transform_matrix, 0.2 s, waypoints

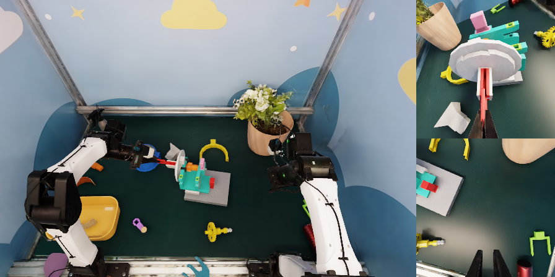R 256 -295 231, 41 10 -91, 26 -97 1, 15. L 359 133 182, 4 -88 -48, -94 13 -32, 3. Camera -117 -63 898, 63 0 -77, 0 -100 0
right matrix: 0.878 0.255 0.406 0.256 0.234 -0.967 0.101 -0.295 0.418 0.007 -0.908 0.231; gripper: 0.015
left matrix: -0.348 -0.936 0.042 0.359 -0.464 0.133 -0.876 0.133 0.815 -0.325 -0.480 0.182; gripper: 0.003

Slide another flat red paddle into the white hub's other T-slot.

left matrix: -0.350 -0.936 0.036 0.356 -0.462 0.139 -0.876 0.124 0.815 -0.323 -0.481 0.181; gripper: 0.000
